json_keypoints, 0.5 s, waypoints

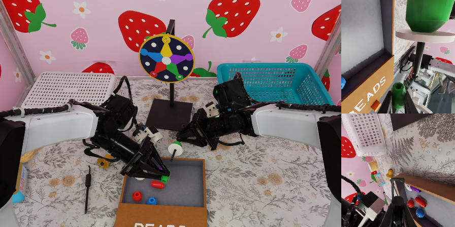R 355 -29 121, 18 79 -59, -29 -53 -80, 14. L 230 24 129, -31 -81 -49, 4 -53 85, 18. Camera -119 0 714, 69 1 -73, 1 -100 0
{"right": {"points": [333.9, -123.4, 192.1, 360.3, -19.9, 134.8, 350.4, -38.1, 107.5]}, "left": {"points": [267.9, 121.3, 188.6, 231.1, 14.0, 145.2, 229.6, 34.1, 113.3]}}

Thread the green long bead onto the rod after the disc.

{"right": {"points": [333.9, -123.2, 192.3, 358.3, -23.7, 129.1, 352.5, -34.3, 113.2]}, "left": {"points": [272.6, 121.3, 198.1, 237.1, 13.7, 155.8, 236.4, 29.1, 128.6]}}
